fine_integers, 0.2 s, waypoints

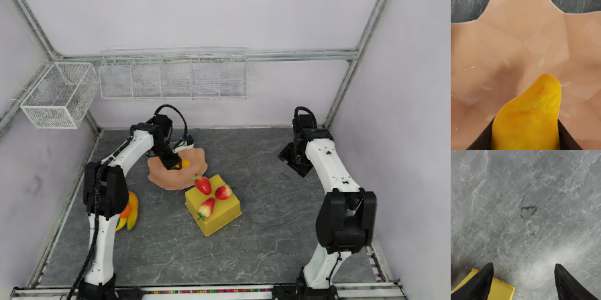R 399 -307 165, 31 0 -95, -65 -73 -21, 66. L 486 140 77, 18 -25 -95, -86 -51 -3, 50. Camera -116 -58 892, 63 -1 -77, -2 -100 -1
39899,-30654,16494,-27893,10964,-4441,6612,48638,13967,7703,25925,-14790,4219,4997

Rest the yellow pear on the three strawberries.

39915,-30662,16473,-27893,10963,-4441,6622,48737,13867,8040,25917,-14809,4422,4542
